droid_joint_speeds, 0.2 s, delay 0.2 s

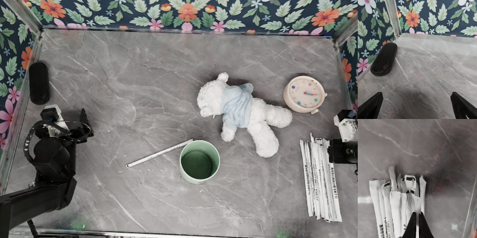R joints -30 100 62 -41 -6 -29, 303 -460 46, 20 -1 -98, 0 -100 1, 6. L joints 1 94 16 61 -15 -1, 374 353 90, 92 26 -29, 25 -97 -6, 96. Camera 156 0 762, 31 2 -95, 4 -100 -1

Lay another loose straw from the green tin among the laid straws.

[-0.01, 0.00, 0.00, -0.01, -0.01, 0.00, 0.78, 0.00, 0.00, 0.00, 0.00, 0.00, 0.00, 0.00]
